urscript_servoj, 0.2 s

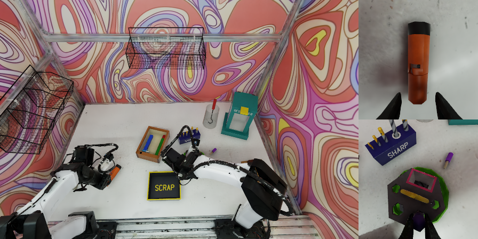R joints 54 90 56 -42 39 69, 266 -123 96, 61 -23 -76, -35 -94 0, 16. L joints 2 64 31 -43 8 28, 203 288 47, 25 -13 -96, -44 -90 1, 43. Camera -124 -49 874, 64 -2 -77, -3 -100 0
servoj([0.9382, 1.5708, 0.9699, -0.7254, 0.6819, 1.2103]) # right
rq_move(211) # right
servoj([0.0267, 1.1104, 0.5490, -0.7514, 0.1350, 0.4902]) # left
rq_move(134) # left

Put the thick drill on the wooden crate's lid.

servoj([0.9374, 1.5726, 0.9676, -0.7389, 0.6712, 1.2120]) # right
rq_move(226) # right
servoj([0.0708, 1.0575, 0.5550, -0.7609, 0.1860, 0.5570]) # left
rq_move(131) # left
